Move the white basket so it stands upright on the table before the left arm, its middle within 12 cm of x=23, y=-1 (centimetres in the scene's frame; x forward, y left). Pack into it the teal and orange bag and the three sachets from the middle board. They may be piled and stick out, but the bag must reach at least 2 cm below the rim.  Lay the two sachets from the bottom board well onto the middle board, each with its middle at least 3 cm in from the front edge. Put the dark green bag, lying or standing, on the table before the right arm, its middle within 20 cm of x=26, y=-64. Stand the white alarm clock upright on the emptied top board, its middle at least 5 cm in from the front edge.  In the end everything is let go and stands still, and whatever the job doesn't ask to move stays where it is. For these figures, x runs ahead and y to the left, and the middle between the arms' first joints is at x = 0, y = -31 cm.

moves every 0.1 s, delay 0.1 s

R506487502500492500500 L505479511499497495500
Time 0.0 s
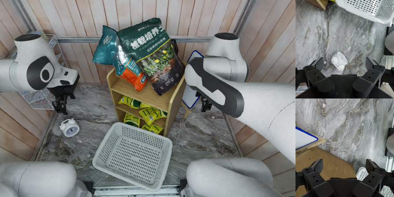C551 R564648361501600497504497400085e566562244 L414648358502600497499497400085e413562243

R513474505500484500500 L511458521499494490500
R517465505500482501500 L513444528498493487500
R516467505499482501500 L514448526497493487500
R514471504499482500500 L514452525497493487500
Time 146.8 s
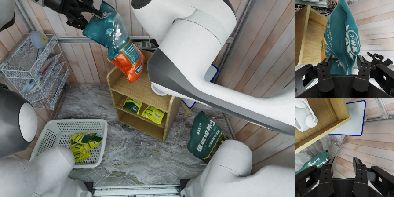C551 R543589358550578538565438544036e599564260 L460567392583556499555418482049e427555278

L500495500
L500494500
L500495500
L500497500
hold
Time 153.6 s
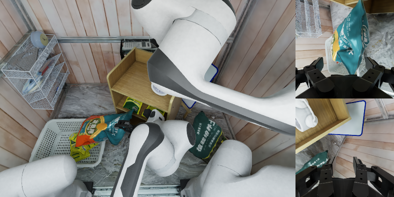C551 R543589358550578538565438544036e599564260 L474661333426558533557581487085e457621211

L503509499500500505500
L504512499501500506500
L504510500500500505500
L504507500500500504500e506497505
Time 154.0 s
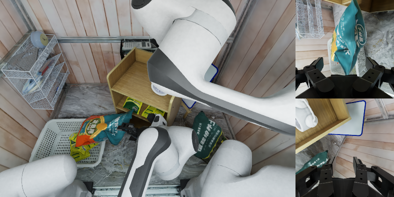C551 R543589358550578538565438544036e599564260 L475665333422552535551585487085e458621212

L503507500500500504500e505494505
L504508500500500504500
L503507501500500504500
L502505500
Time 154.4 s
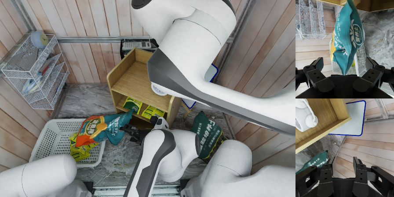C551 R543589358550578538565438544036e599564260 L476667333420548536546588486085e459620213

L501502499
hold
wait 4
L497504506
L494507510500500499500
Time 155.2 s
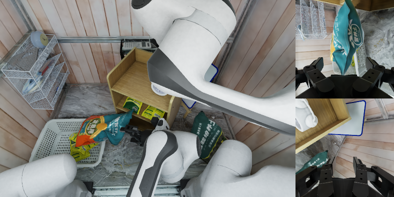C551 R543589358550578538565438544036e599564260 L477668333419546535545589487085e460621213

L493508513501500498500
L496504507
L498502504
L497503504e499496500
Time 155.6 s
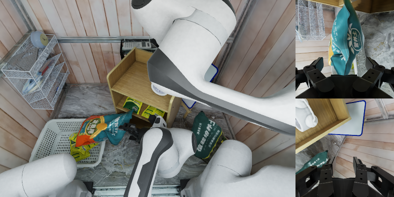C551 R543589358550578538565438544036e599564260 L475670336419547535546588487085e462621214

L496504506501501499500e500495501
L496504507
L496503506
L496503505
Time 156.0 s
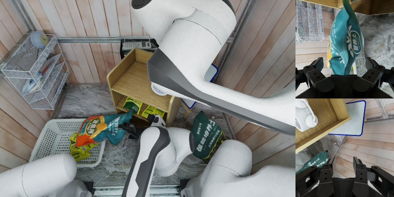C551 R543589358550578538565438544036e599564260 L473671338420548536547587488085e462620214

L498502504
hold
hold
hold
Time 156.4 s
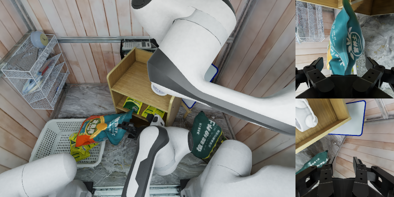C551 R543589358550578538565438544036e599564260 L473672339420548536547588488085e463620215

L491505503497495500500
L483509507494490501500
L483510510494492502500
L492507509497497501500
L497503499
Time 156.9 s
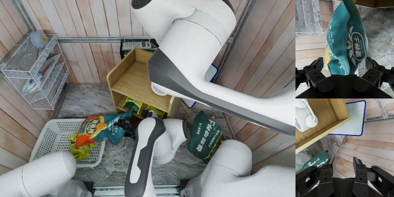C551 R543589358550578538565438544036e599564260 L467675342416549525547587487085e468619220

L497501496
L498500499501500500460
L498500502500499500460
L498501502500500500460
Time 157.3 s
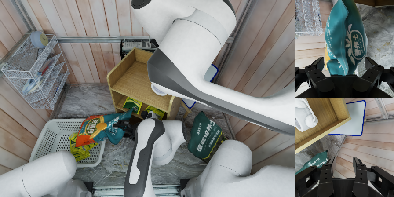C551 R543589358550578538565438544036e599564260 L466676342416548525547587487077e468619220

L498500502500500500460
L498501500500500500460
L497502500500499500460
L496502500500499500460
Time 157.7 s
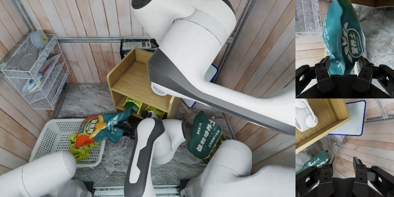C551 R543589358550578538565438544036e599564260 L466676342416549526547587486057e468619220

L495502500500499500460
L495494497501499499490
L494486493502498497490
L491478490502498496490
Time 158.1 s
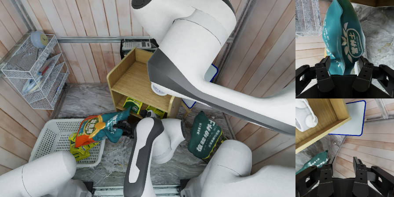C551 R543589358550578538565438544036e599564260 L466675342417550525548587488057e468618220

L490475488502498496490
L484474491503497496490
L479472494503497496490
L475471494503497495490
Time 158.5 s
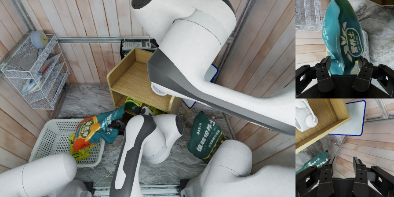C551 R543589358550578538565438544036e599564260 L461666338420556523556583493055e461616215

L475471493504497495490
L475471492504497495490
L474471493504497496490
L484482497502499498490
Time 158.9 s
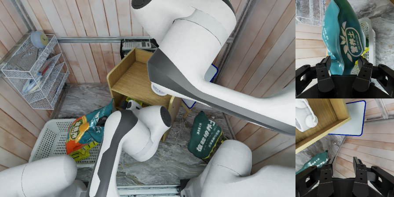C551 R543589358550578538565438544036e599564260 L452656336425562522564577500054e455614211

L494491499
L501498501
L500497501
L498497501
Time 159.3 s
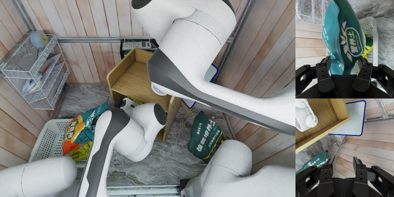C551 R543589358550578538565438544036e599564260 L450654335426564522565576500054e452615209

L498496501
L499496501
L499498501
L500499500
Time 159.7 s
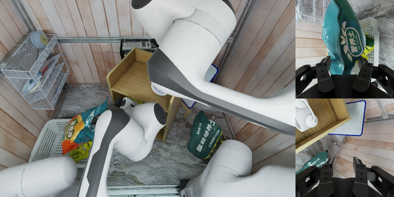C551 R543589358550578538565438544036e599564260 L449653335425563522565576501054e452615210

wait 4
L489496503500496497490
L477492507501493495490
L469490510501492493490
L472491511501493494490
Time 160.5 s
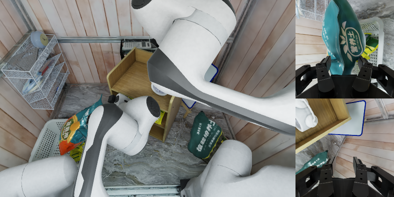C551 R543589358550578538565438544036e599564260 L443651337427566517568573506054e454614211

L475491508501493494490
L474490509501492494490e509488510
L473491510502492493490e509486512
L474493509501493493490
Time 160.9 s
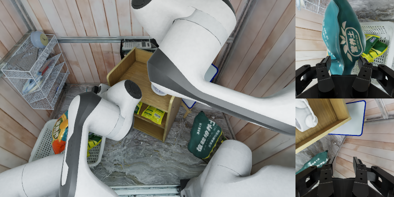C551 R543589358550578538565438544036e599564260 L432647340431572510573567516054e459611215

L485497505501496496490
L488500504501497498490
L489503504501497497490
L484503504501496496490
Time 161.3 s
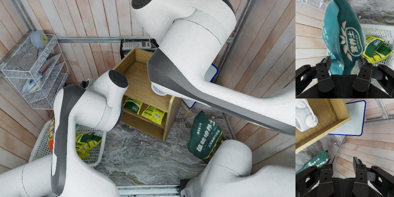C551 R543589358550578538565438544036e599564260 L425646342435575507575563522054e461608218

L489502504501498497490
L495504502500499498490
L497506500500499498490
L495507500
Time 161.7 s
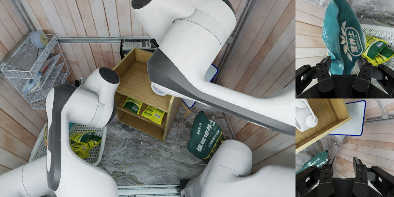C551 R543589358550578538565438544036e599564260 L420646343437577505576561524054e463607220

L495506502501499498490
L496506502
L496506501501498498490
L497505502
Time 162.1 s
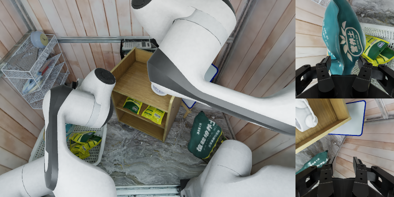C551 R543589358550578538565438544036e599564260 L417649343438578504576559526054e463607220

L500503502
L501502502
L502502501
L502502501
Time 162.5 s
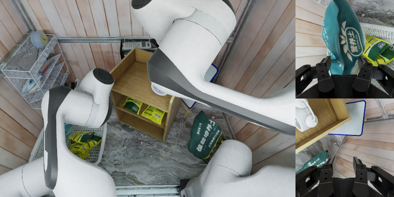C551 R543589358550578538565438544036e599564260 L417649343438578504576559527054e463607220

L502502501
L501501501
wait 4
L500503501
L500506501
L499508501
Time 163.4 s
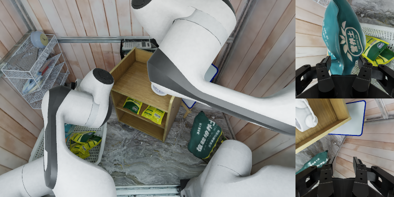C551 R543589358550578538565438544036e599564260 L417650343439579504577558527054e463606221

L499508501
L499507501
L500507501
L500507501
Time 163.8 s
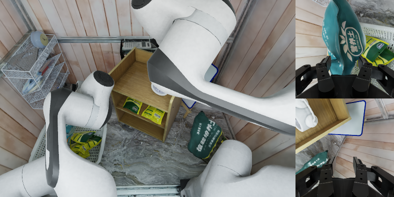C551 R543589358550578538565438544036e599564260 L417653344439579504577558527054e463606221

L500508501
L500508501
L500508500
L500508500e503505500
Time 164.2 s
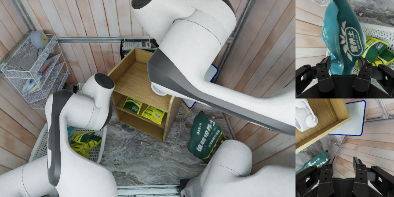C551 R543589358550578538565438544036e599564260 L416656344439579504577558527054e464605221

L500508500e503506500
L499507500
L499506500
L499506500
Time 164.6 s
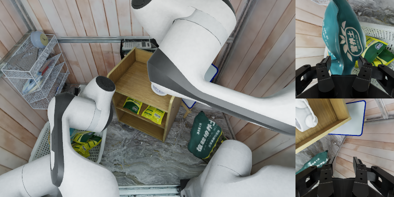C551 R543589358550578538565438544036e599564260 L417659344439579504577558527054e464606221

L500507500
L500508500
L500509500
L500509500
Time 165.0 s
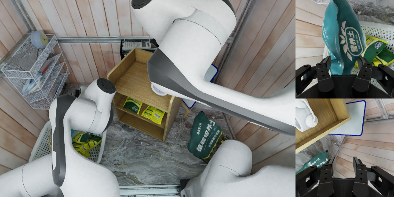C551 R543589358550578538565438544036e599564260 L416661344438579503576559527054e464606221

L501509500e503505500
L501509501e503505500
L501509501
L501511501
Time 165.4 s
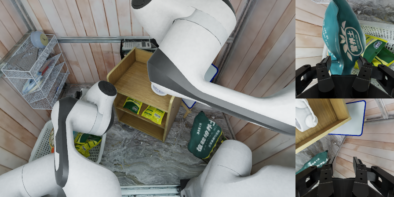C551 R543589358550578538565438544036e599564260 L416664344437578504576560526054e465607221

L500500500500500500490
L500500500
hold
hold
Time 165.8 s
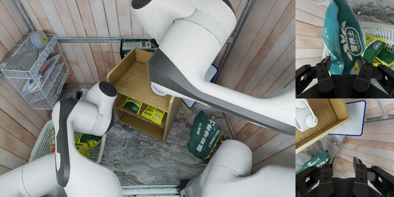C551 R543589358550578538565438544036e599564260 L416664344437578504576560526054e465608221

hold
L497500499501500499490
L495499499501499498490
L493499499502499497490
L492499499502499497490
L492499499502499497490
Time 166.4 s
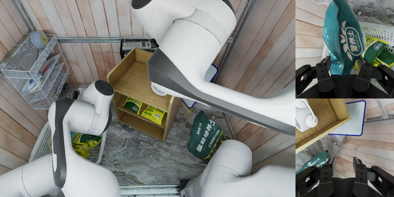C551 R543589358550578538565438544036e599564260 L414663344439579505577557528054e465608221

L493499499
L493499499501500498490e503507499
L492499499501499498490e503509499
L491499499502499497490
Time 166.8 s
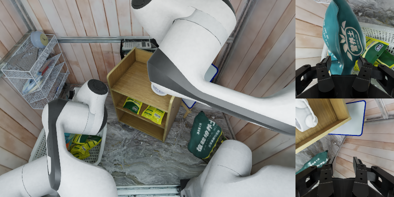C551 R543589358550578538565438544036e599564260 L412663344442581506578554530054e465609221

L494502499
L494505499501500498490
L495506499
L500500500
